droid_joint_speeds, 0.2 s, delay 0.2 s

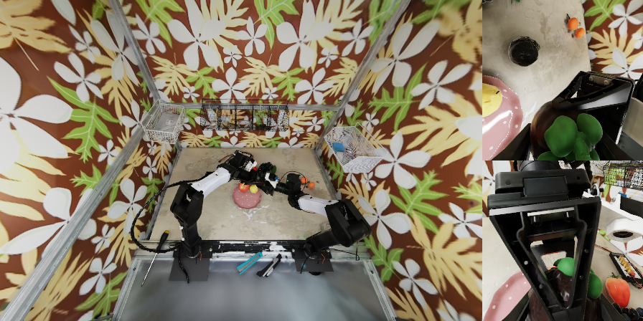R joints 21 87 33 42 -45 -18, 316 -49 170, 39 91 -15, 92 -37 16, 57. L joints -34 104 81 -28 43 -35, 315 -42 173, -1 -81 -59, -26 -56 78, 55. Camera -114 60 885, 63 0 -77, 0 -100 0

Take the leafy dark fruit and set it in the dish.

[0.00, -0.03, 0.02, -0.09, 0.01, -0.04, 0.18, 0.00, 0.00, 0.00, 0.00, 0.00, 0.00, 0.85]
